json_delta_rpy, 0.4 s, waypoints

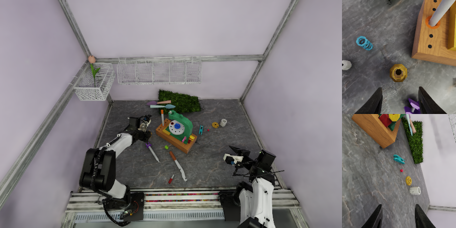R 221 -284 129, 78 45 -43, 57 -25 78, 42. L 372 215 82, 52 -26 -81, -44 -90 1, 48. Camera -113 59 888, 63 -1 -78, -2 -100 0

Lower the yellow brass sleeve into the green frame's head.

{"right": {"position": {"x": -0.1, "y": 0.1, "z": -0.1}, "grip": 0.47}, "left": {"position": {"x": 9.0, "y": -1.6, "z": 10.1}, "rotation": {"roll": -0.6, "pitch": -1.6, "yaw": -0.1}, "grip": 0.54}}
